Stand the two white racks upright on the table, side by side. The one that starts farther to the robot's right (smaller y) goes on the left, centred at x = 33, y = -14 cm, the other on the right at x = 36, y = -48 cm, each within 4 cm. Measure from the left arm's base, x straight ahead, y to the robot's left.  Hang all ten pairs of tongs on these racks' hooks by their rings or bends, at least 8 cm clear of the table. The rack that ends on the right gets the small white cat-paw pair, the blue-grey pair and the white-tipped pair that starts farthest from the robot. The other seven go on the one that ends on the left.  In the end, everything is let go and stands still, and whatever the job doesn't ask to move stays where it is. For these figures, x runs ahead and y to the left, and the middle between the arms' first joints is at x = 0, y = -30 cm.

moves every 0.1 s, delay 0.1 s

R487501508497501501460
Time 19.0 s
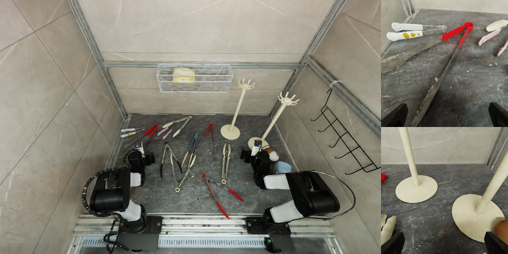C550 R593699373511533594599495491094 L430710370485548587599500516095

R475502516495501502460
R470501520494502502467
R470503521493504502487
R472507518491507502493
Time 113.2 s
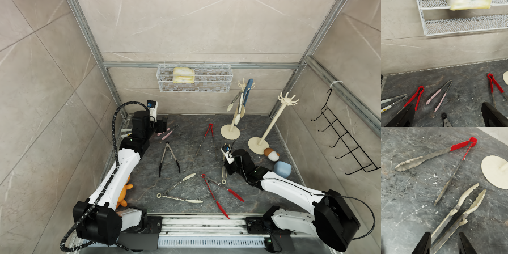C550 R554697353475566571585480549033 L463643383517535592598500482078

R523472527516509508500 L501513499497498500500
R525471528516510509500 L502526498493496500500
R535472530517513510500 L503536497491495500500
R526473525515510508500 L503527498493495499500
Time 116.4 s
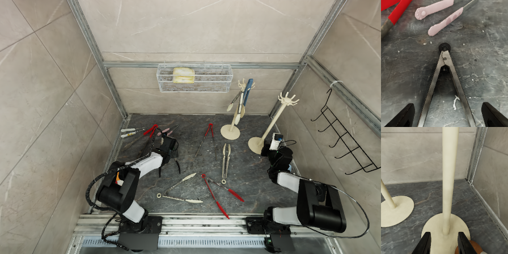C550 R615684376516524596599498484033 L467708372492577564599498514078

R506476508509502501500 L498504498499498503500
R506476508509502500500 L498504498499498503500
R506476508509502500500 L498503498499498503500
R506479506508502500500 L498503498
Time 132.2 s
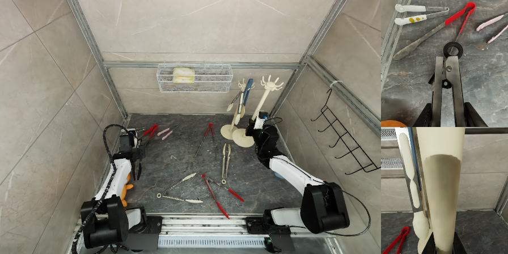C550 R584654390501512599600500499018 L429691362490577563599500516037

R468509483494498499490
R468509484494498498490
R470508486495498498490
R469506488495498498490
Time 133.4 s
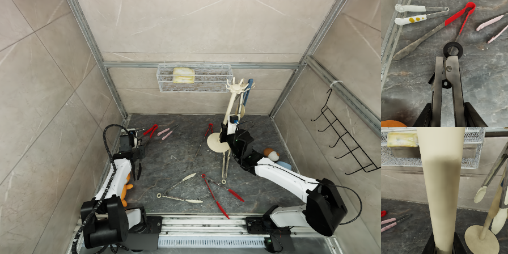C550 R543651379478513597598501522018 L429691362490577563599500516037

R464510496496499497490
R463509495496499497490
R465508495497499497490
R465509495497498497490
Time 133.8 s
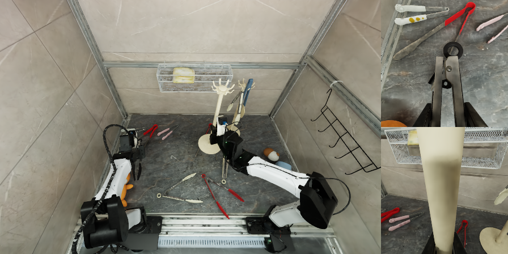C550 R530651377472514595596501528018 L429691362490577563599500516037

R464510494497499496490
R466511495497499496490
R464511494497499496490
R463512493497498496490
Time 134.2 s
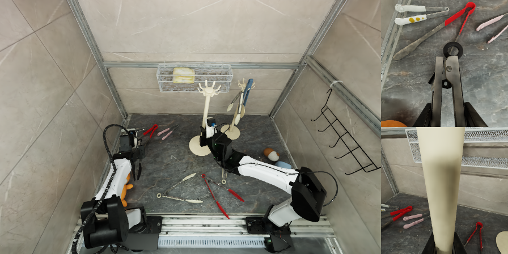C550 R516651374466514593594501535018 L429691362490577563599500516037

R465513494497499496490
R465516493497499496490
R464518492497499496490
R466519492498499496490
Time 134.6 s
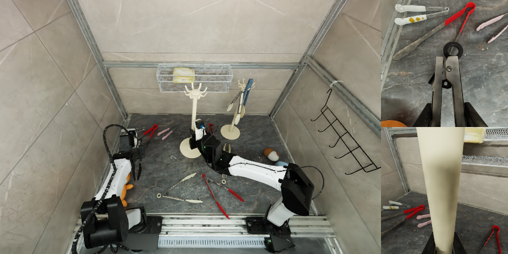C550 R503652371460514590591501541018 L429691362490577563599500516037

R466521492498499496490
R466522491499499497490
R469521493499499498490
R471525493500499498490
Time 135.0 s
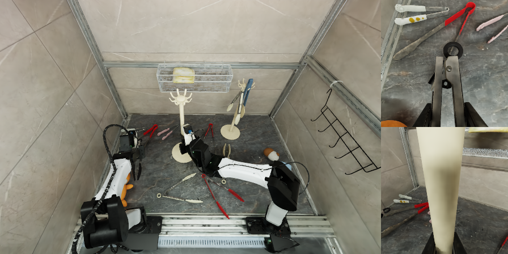C550 R490659367455517588589499546018 L429691362490577563599500516037

R473529493500499499490
R476529494500499499490
R484533496
R491532499
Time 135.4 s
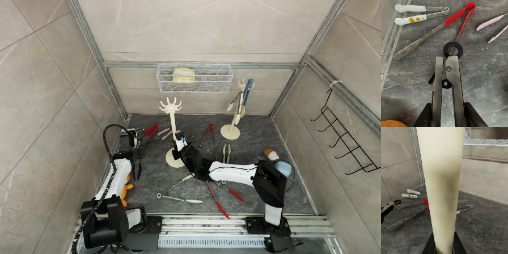C550 R481667364450518585586499550018 L429691362490577563599500516037

R496529501501502500490
R500527501
R502526500
R504528499499502496490
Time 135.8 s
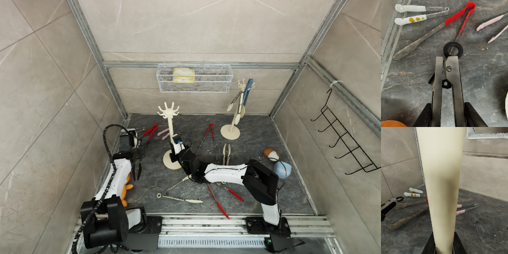C550 R478672364449515585586501551018 L429691362490577563599500516037

R505530498498502495490
R506531498497502494490
R506533498497502494490
R506533498497502494490
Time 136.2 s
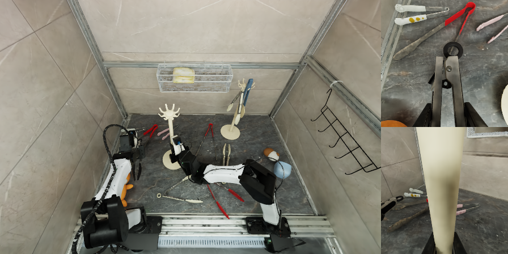C550 R477675364449514585586501551018 L429691362490577563599500516037

R506533498496502494490
R506532498496502494490
R506528498497502494490
R506526498497502494490
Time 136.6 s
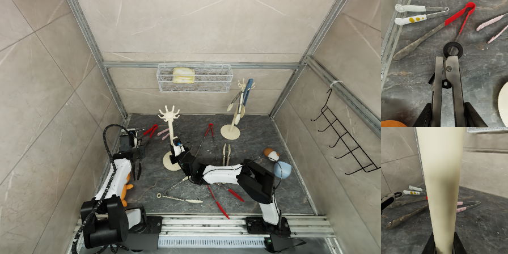C550 R477677364449515585586502551018 L429691362490577563599500516037

R507525498497502494490
R507524498497502494490
R507524498497502494490
R507524497497502494490
R506522498498502494490
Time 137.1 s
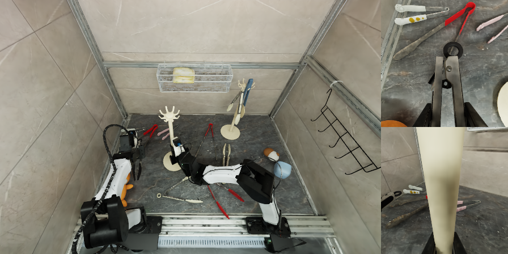C550 R478679364449516585586501551018 L429691362490577563599500516037

R504517499498502495490
R503511500499502497490
R503511500499501497490
R503510500498501497490
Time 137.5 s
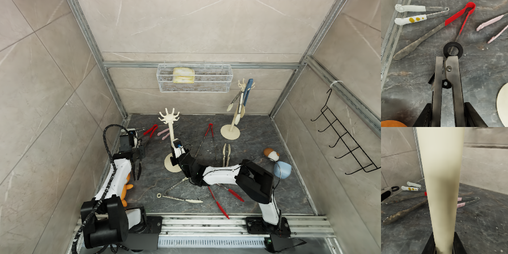C550 R478681364450517585586500550018 L429691362490577563599500516037

R503510500498501496490
R502510500498500496490
R502510500498500496533
R502510500498500496533
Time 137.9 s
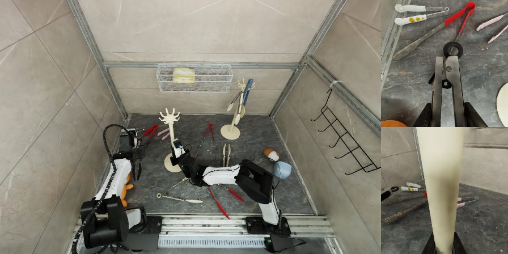C550 R478681364451516585587501550021 L429691362490577563599500516037

R502511500498500496526
R502517498496499493500
R501518498496499493500
R501518498496499493500
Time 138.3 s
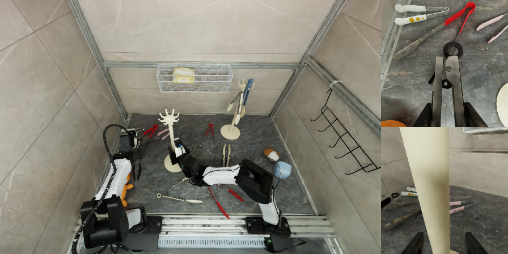C550 R478679364451513586587503549049 L429691362490577563599500516037

R501517498496499493500
R501515498497499494500
R500511499498499496500
R500507499
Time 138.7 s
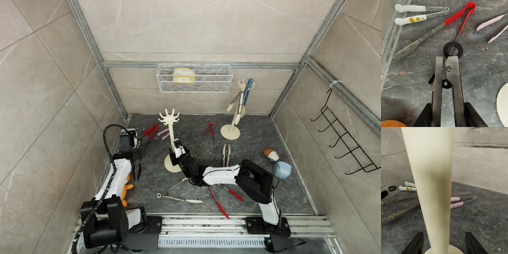C550 R479682364452518586587500549049 L429691362490577563599500516037

R499505499
R499503499
R499503499
R500503500
R500503500
R500503500
R500502500
R500502500
R500502500
R500502500
R500502500
R500502500
hold
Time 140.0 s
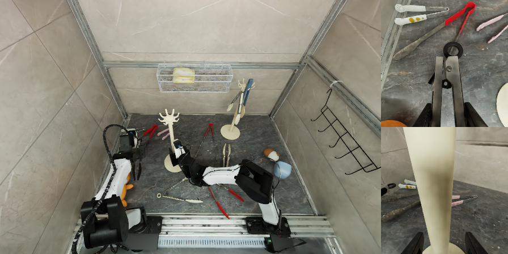C550 R479683364452519586587499549049 L429691362490577563599500516037

R508498487
R515495474
R513491476
R514475474500502504500
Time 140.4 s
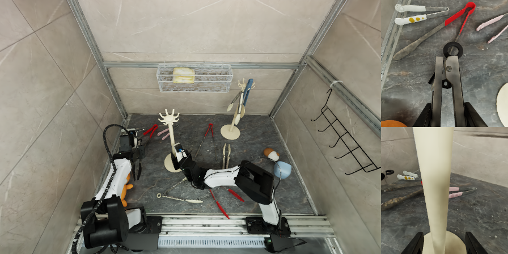C550 R482689359452524584586496551049 L429691362490577563599500516037

R518466475499505506500
R527473478496508504500
R529482482493510502500
R530493494492512500500 L503485497504504498490
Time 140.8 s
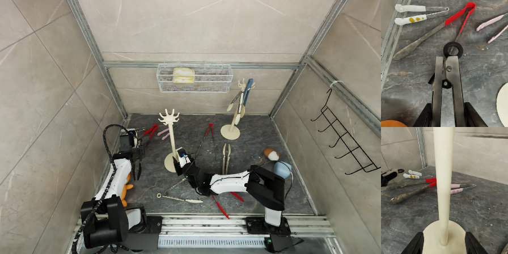C550 R486684351452524584587499550049 L429691362490577563599500516037

R531502501491513498500 L506471495508508497490
R526503503493510497500 L507468495509509497490
R525501507493510498500 L511459495512512497490
R525499511493510498500 L514455495513514497490
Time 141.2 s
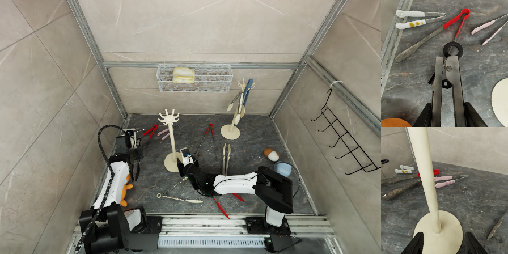C550 R491686350458532585590501544049 L429686360494574567599496512037

R525496514494510499500 L514454495513514497490
R524494518495511500500 L515448494515515497490
R522491519495511501500 L517446493516516497490
R518488518496510501500 L517451493515515497490
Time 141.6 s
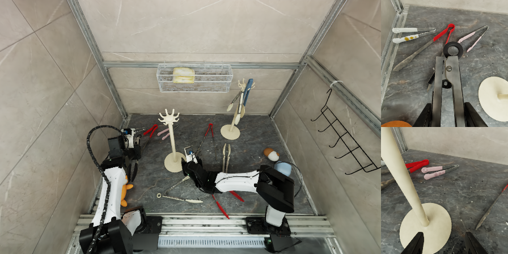C550 R498691353466540585593500537049 L431675357504566575600492502037

R517488522496510502500 L519450491515516497490
R518491525495510501500 L520449490516517497490
R517493525495509501500 L519451490515516497490
R517499528493510500500 L521449488516516497490
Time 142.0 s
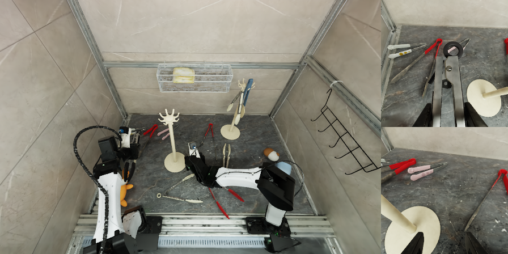C550 R503690360474544586596502528049 L434663354515556581599489490037

R517505529491510499500 L523447487517517497490
R516508527491509498500 L522451487516516498490
R519510529490509497500 L523449485517517498490
R520510531489510497500 L525448484517518498490
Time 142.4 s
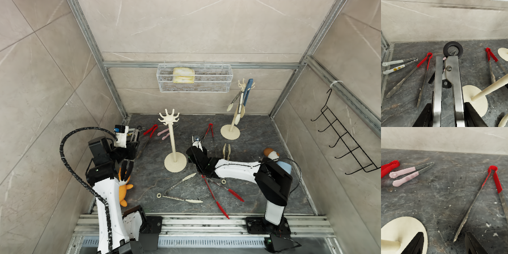C550 R508692369483551585598503518049 L438651351525545586597488478037

R517508528491509498500 L523453485515517498490
R519509529490509498500 L524456485515517499490
R521511529490509498500 L523460485514517499490
R521510531489510498500 L522462485514516499490
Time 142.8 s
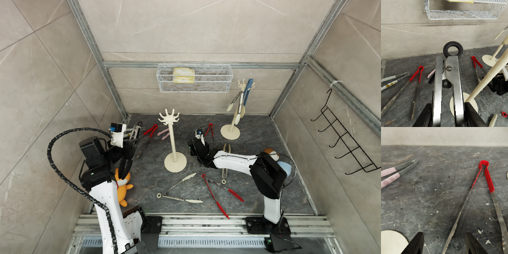C550 R513696379491558581600503508049 L442641348536533587593489466037

R524511533489510498500 L522463486514516500490
R525512532489510498500 L522465487513516500490
R526513532488510498500 L521466487513516501490
R521510521491508498500 L517472489511513501490
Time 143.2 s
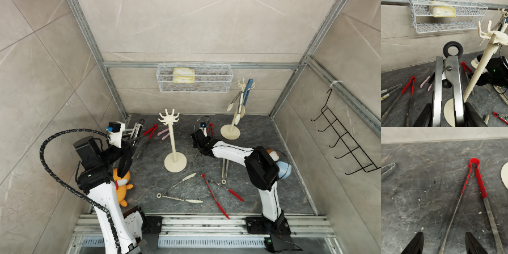C550 R520700391500565576600503498049 L445633345546525585589491454037

R521509520491507498500 L518476491510513501490
R521509518491507498500 L518479492509513501490
R520507522491507499500 L518479493510513502490
R521507520492507499500 L517478494510513502490
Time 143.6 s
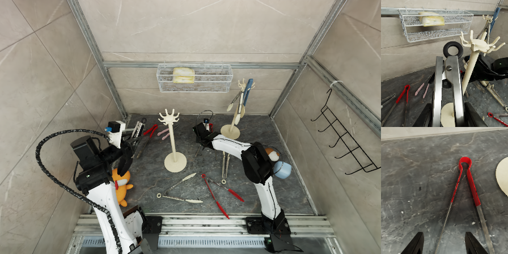C550 R525704400506571570600502490049 L449629343554519582584493447037

R520507514492506499500 L517483499509511502490
R516505509493505498500 L517487503508509502490
R512503507494504499500 L516491505507506502490
R511502506496504499500 L512495506505504502490
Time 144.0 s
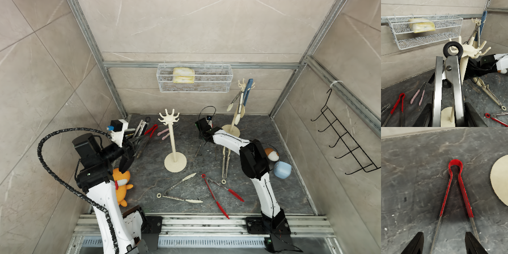C550 R530707405509575565599501485049 L453627344560516578579497439037

R511501505496504499500 L508498507504502501490
R511500505497504499500 L506498508503501501490
R511499506497503499500 L506498507503500501490
R511499506497503499500 L506498507503500501490
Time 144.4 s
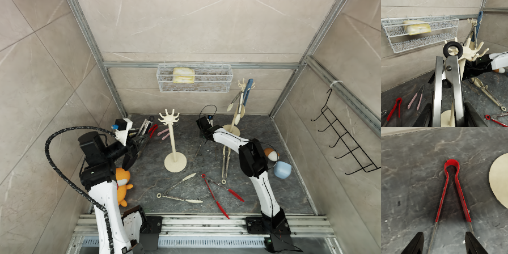C550 R532709407511577563598500482049 L456627346563515577578498437037

R509498505497503499500 L504497505503500501490
R507498503498502499500 L502497504
R506497500498502499500 L501496502
R505497499 L502496501
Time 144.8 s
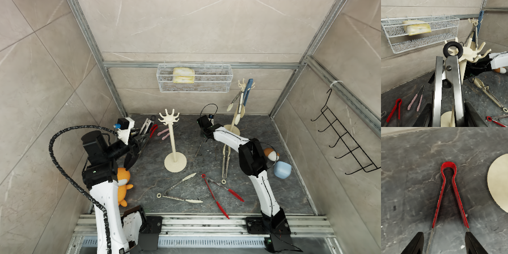C550 R533709409512578562598500481049 L457628347562515577578498437037

R505497499 L502497501
R505496500 L502497500
R504497500 L502497500
R504498500 L501498500
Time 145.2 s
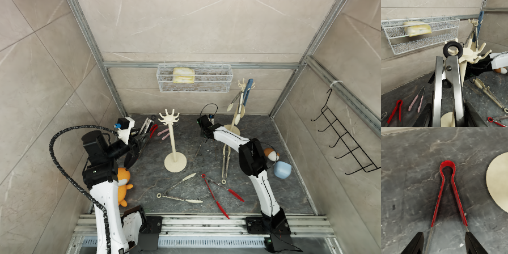C550 R534709409512578561598500481049 L457627347562514577578499437037

R503500500
hold
hold
hold
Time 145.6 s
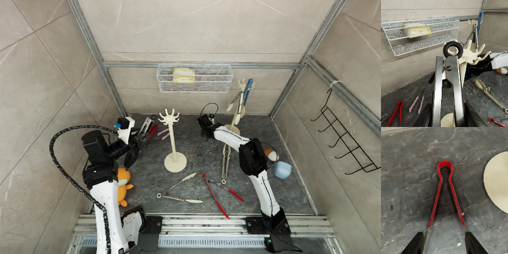C550 R535709408513579560598499480049 L457627347562514577578500437037

hold
L501501500
L502501500
L504503501
L505504502
L504504503
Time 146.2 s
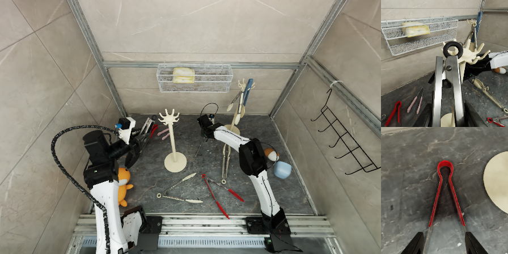C550 R535709409513579560598499480049 L458628348563514576577499436037

L503503502
L503502502
L502501501
L501500501
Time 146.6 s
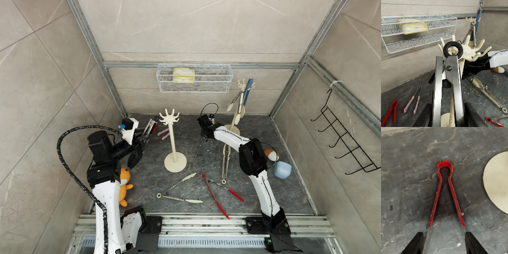C550 R535709409513579560598499480050 L460630348564515575576498435037

L500499502
hold
L499497500
L499497500
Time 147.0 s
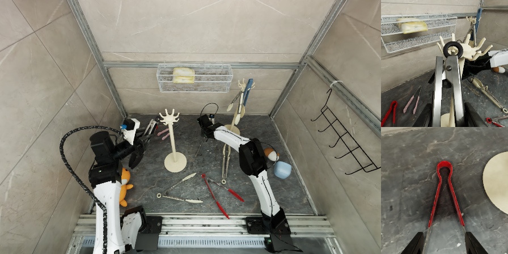C550 R535708409513579560598499480050 L460631349564515576577498436037

L499497500
L499497500
hold
hold
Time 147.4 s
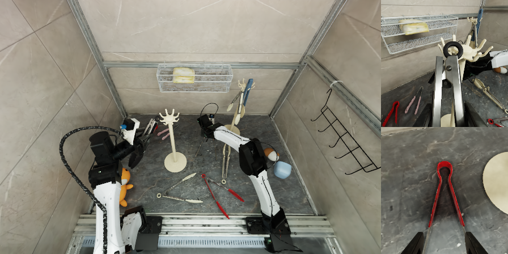C550 R535708409513579560598499480050 L460630349563514577577499437037

hold
L501498499
L501497498
L502497498
L502498499
L502500500
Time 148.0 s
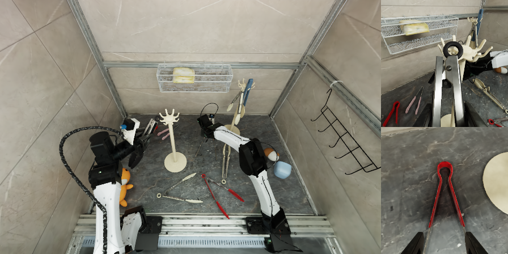C550 R535708409513578561598499480050 L460630349562514577578500437037

L501501501
L501502501
L502504501
L502505501
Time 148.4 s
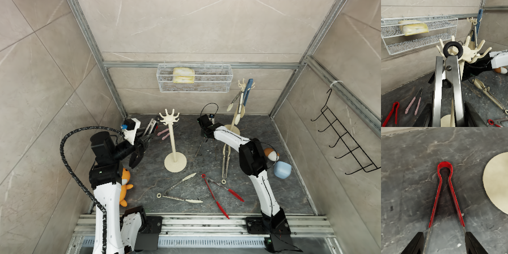C550 R535708409513578561598499480050 L461630349563514577577500437037

L501506502
L501506502
L501506502
L501506502
